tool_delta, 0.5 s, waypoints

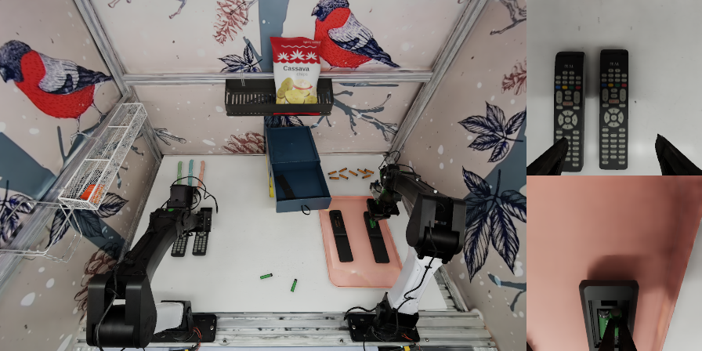R 431 842 479, 1 100 -1, 100 -1 -5, 6. L -244 771 426, 0 89 45, 100 0 0, 80. Camera 880, -1 77 64, 100 1 0

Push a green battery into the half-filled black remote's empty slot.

R492498520501496499499 L500500501500500500499
